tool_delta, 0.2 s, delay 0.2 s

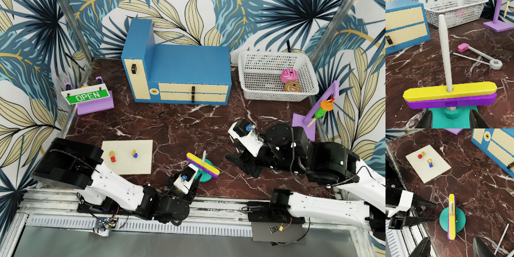R 128 572 273, -67 62 42, 54 1 84, 41. L 23 743 268, 56 25 79, 81 5 -58, 35. Camera 848, 2 86 52, 100 -2 0

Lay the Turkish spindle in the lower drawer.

R500500500500500500501 L510499497502504493501
